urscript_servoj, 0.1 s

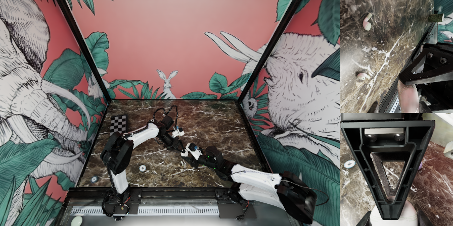R joints 47 62 16 22 -12 -5, 197 -41 118, 46 79 -40, 86 -50 0, 49. L joints -35 104 73 -48 51 -12, 211 -13 125, -38 -70 -61, -32 -52 79, 47. Camera -126 53 887, 63 -1 -77, 0 -100 0
servoj([0.8121, 1.0738, 0.2731, 0.3859, -0.2158, -0.0892]) # right
rq_move(120) # right
servoj([-0.6153, 1.8134, 1.2754, -0.8428, 0.8976, -0.2026]) # left
rq_move(127) # left

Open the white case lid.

rq_move(150) # right
servoj([-0.5936, 1.8452, 1.2731, -0.8709, 0.9057, -0.1736]) # left
rq_move(130) # left
